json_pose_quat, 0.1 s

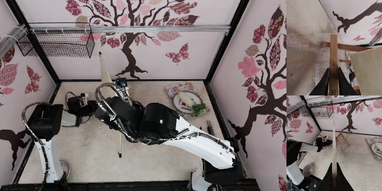R 200 22 423, 78 34 -52, 30 -94 -15, 8. L 491 198 56, 67 -67 -32, 0 -43 90, 20. Camera -126 -52 873, 64 -2 -77, -3 -100 1
{"right": {"position": [0.200, 0.022, 0.423], "rotation": [0.141, -0.867, -0.099, -0.467], "gripper": 0.008}, "left": {"position": [0.491, 0.198, 0.056], "rotation": [0.496, 0.790, 0.192, 0.305], "gripper": 0.020}}

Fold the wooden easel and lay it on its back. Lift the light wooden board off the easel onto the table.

{"right": {"position": [0.201, 0.010, 0.462], "rotation": [0.157, -0.847, -0.080, -0.501], "gripper": 0.000}, "left": {"gripper": 0.000}}
